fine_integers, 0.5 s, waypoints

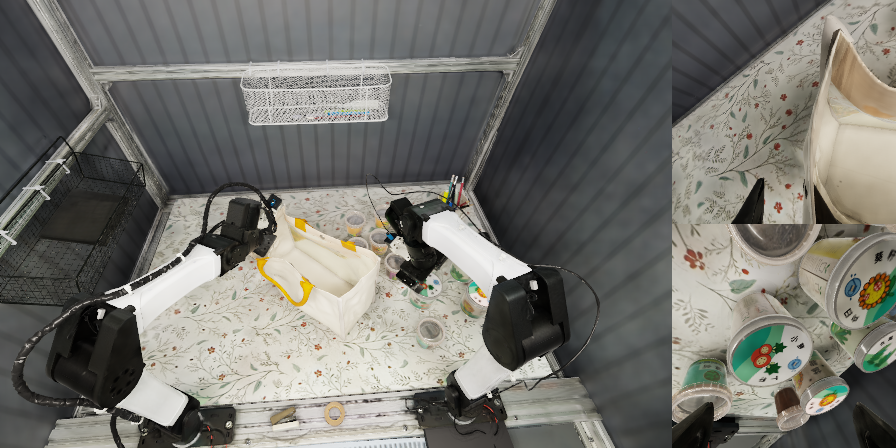R 274 -278 147, 6 -35 -93, 62 -72 31, 90. L 426 149 177, 76 -9 -64, -43 -81 -40, 28. Camera -115 -22 825, 64 -4 -76, -7 -100 -1
27431,-27768,14741,26192,9260,-826,9034,42633,14893,17728,-25444,8807,-12253,2765

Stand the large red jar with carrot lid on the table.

27619,-27593,19434,25911,9040,79,9100,42270,13022,22832,-25622,8933,-13020,2844
